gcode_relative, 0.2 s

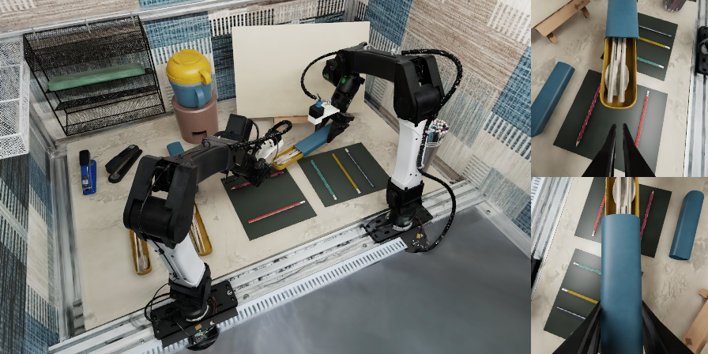R 296 -216 131, -15 48 -87, 96 27 -1, 45. L 233 7 118, 16 -62 -77, -96 -28 3, 8. Camera -382 294 851, 61 -28 -74, -42 -91 0

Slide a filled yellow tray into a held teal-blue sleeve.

T1 G91 G1 X0.0 Y0.0 Z0.0 A0.0 B0.0 C0.0 S0.0
T2 G91 G1 X-0.5 Y0.1 Z0.0 A-0.3 B0.0 C0.3 S7.6
